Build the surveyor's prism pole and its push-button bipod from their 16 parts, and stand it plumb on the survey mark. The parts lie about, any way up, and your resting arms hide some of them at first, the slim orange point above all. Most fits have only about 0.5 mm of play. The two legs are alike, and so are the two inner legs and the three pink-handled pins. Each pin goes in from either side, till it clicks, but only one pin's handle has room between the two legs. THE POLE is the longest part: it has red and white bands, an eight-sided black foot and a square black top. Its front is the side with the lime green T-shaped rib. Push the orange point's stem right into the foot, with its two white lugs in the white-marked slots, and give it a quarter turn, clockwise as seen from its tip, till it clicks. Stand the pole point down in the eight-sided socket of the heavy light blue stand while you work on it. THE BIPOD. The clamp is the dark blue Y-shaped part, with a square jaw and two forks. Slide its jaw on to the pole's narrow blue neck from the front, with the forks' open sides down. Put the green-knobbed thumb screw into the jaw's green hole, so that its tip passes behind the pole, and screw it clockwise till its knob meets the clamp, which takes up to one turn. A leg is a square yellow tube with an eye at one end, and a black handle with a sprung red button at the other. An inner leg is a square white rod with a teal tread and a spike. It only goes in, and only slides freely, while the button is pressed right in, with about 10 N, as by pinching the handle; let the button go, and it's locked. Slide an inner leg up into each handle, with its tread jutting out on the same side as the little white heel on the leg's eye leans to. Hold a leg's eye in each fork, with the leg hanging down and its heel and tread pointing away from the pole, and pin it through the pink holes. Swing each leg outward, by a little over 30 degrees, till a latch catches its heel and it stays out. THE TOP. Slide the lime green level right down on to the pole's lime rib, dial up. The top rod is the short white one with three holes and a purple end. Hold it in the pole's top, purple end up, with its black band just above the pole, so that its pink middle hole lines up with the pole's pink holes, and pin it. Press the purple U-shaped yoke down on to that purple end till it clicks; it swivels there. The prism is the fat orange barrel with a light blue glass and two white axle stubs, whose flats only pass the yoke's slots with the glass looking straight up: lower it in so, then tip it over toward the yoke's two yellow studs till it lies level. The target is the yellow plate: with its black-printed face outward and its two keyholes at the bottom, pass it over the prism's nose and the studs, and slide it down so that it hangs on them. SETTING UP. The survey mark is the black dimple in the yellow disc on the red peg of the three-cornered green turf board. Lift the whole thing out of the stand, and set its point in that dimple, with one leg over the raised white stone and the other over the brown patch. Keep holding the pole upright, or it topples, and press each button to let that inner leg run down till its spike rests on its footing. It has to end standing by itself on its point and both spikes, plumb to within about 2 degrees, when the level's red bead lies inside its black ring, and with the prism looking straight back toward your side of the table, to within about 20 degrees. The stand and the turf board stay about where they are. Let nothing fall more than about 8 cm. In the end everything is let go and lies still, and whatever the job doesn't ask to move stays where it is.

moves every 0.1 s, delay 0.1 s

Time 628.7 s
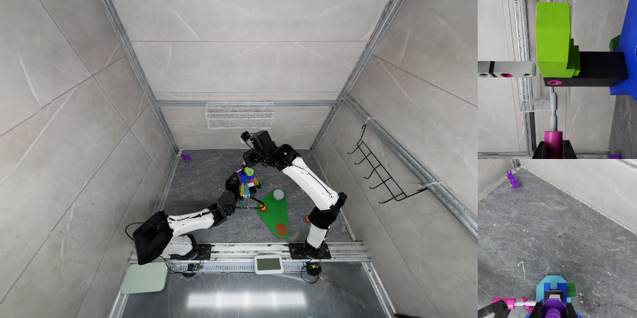C550 R508639370456567559580499561019 L495661359513500599498600500013

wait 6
R501501500
R501502500
R500503500
R500504500
R500505500
R500506500
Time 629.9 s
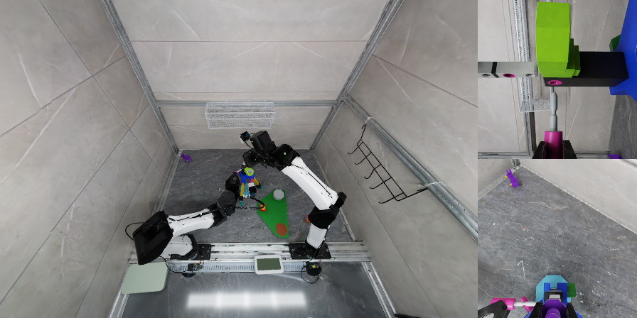C550 R508640370456568559579498561019 L495661359513500599498600500013

R500504500
R500502500
R501501500
R502502498
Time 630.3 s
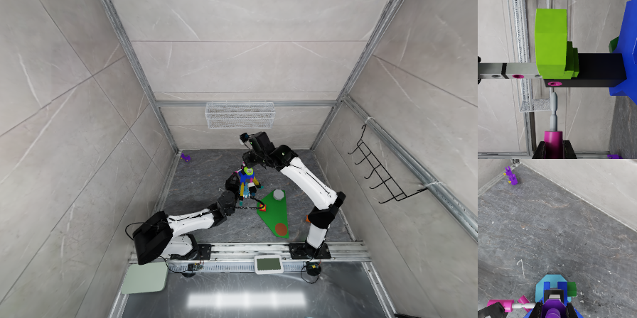C550 R507642370456568559579498561019 L495661359513500599498600500013

R500500500
hold
hold
hold
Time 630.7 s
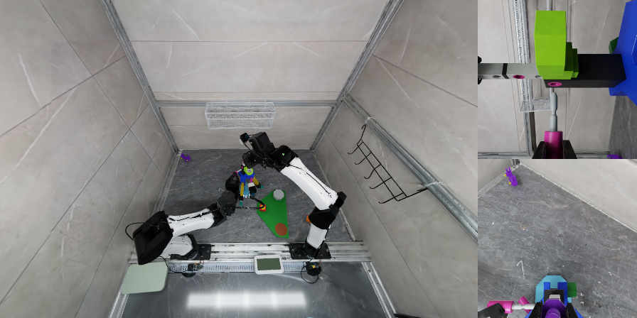C550 R507642370456568559579498561019 L495661359513500599498600500013

R500499501
R499497501499500500490
R499496502
R499496503498500499490
hold
R501504500497500498490
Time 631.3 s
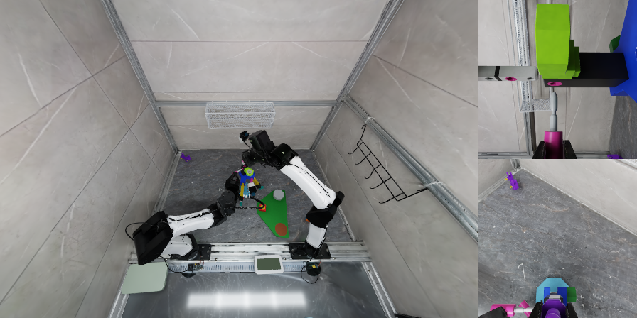C550 R506639371456567560579498561019 L495661359513500599498600500013

R502506499497500498490
R502504499
R501502500
hold
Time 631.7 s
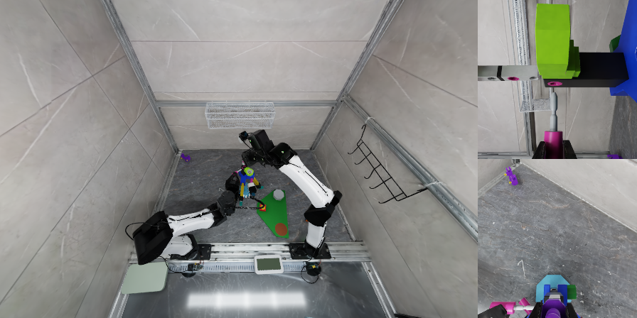C550 R507640371457569558579498561019 L495661359513500599498600500013

hold
hold
hold
hold
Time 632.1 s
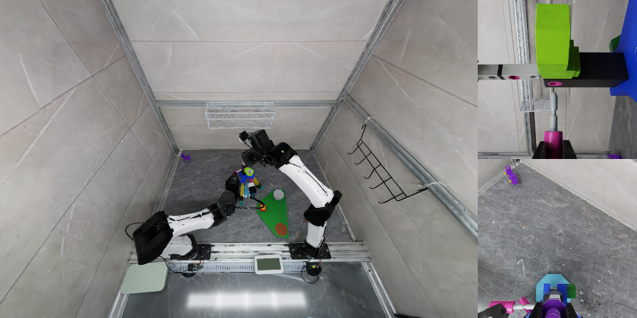C550 R507640371457569558579499561019 L495661359513500599498600500013

R501500499
R501500498
R502500497501500501490
R503500496502500501490
R503499495503501502490
R505497494503501502490
R503497495
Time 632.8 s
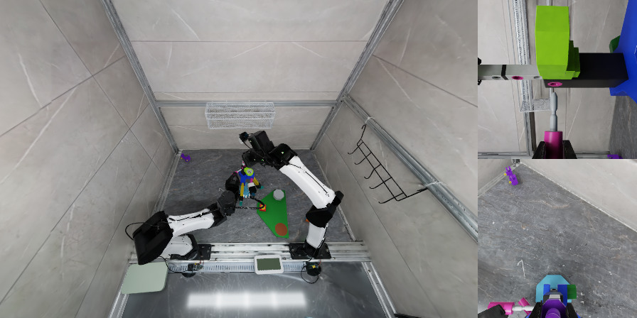C550 R507641371456568559579499561019 L495661359513500599498600500013

R502497496
R502497496
R502497496
R502497496
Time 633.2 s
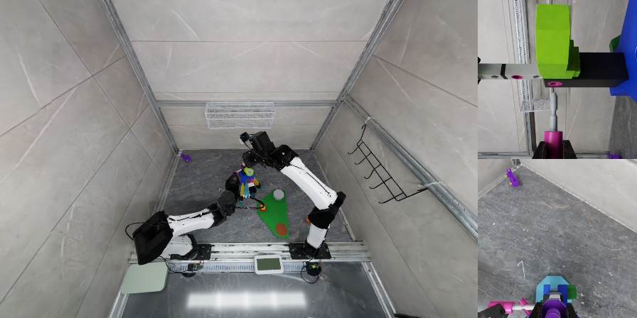C550 R507641371456567559579499561019 L495661359513500599498600500013

R502497497
R502497499
R501497499
R500498499
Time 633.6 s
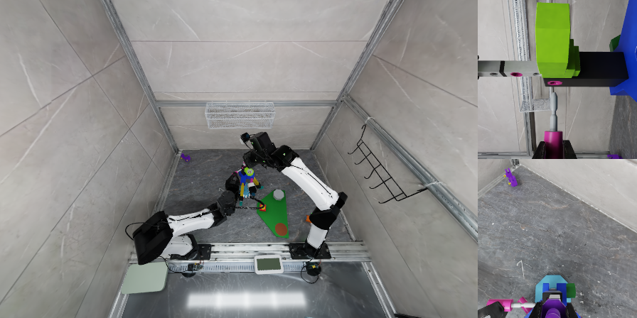C550 R508641370456568560580498560019 L495661359513500599498600500013

R500498499
R499498499
R499498499
R499498500
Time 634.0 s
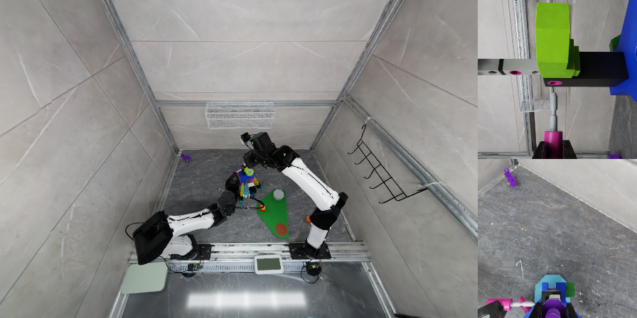C550 R508641370457567560580498560019 L495661359513500599498600500013

R499498500
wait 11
R499498500500499500490
R499498500
hold
R500503500
R500505500
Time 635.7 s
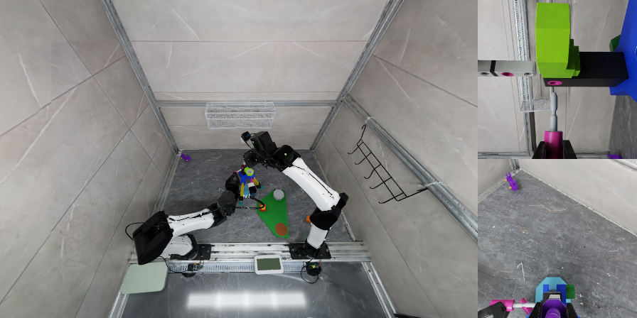C550 R508639370456566561580499560019 L495661359513500599498600500013

R500504500
R500504500
R500504500
R500505500
R500506500
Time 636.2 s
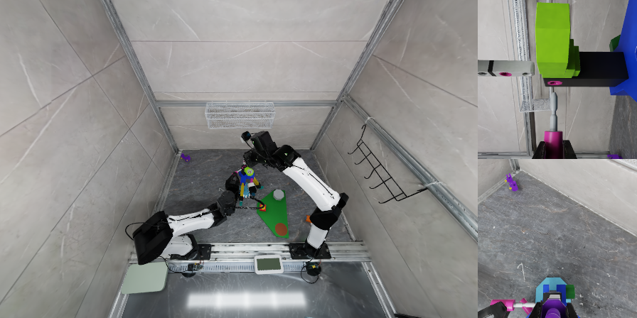C550 R508639370456566561580499560019 L495661359513500599498600500013

R499505500
R499505501
R499504501
R499503500
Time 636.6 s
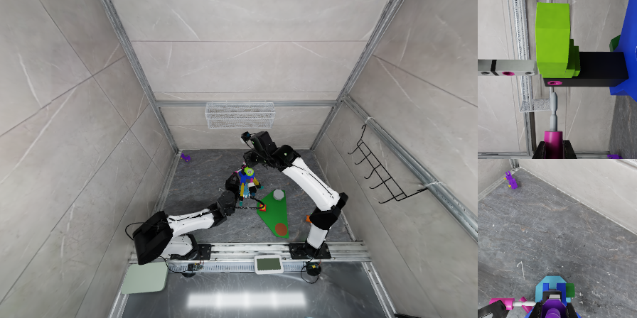C550 R508640370456567560580498560019 L495661359513500599498600500013

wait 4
R500501500
R500502500
R500503500
R500504500
R499503500
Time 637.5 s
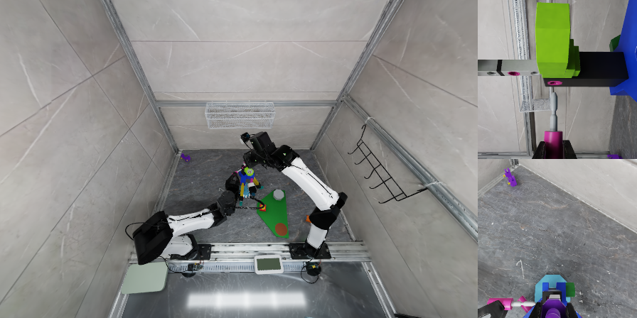C550 R508641370457568560580498560019 L495661359513500599498600500013

R500502500
R500503499
R501504498
R500500500
